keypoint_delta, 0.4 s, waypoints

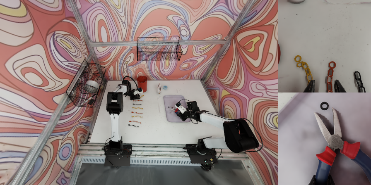R 318 854 427, -35 83 43, 79 1 62, 16. L -34 831 613, 70 70 11, 9 7 -99, 27. Camera 880, -3 78 63, 100 4 0

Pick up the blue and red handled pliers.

R499495502509498514486497496 L500500500500500496500500504
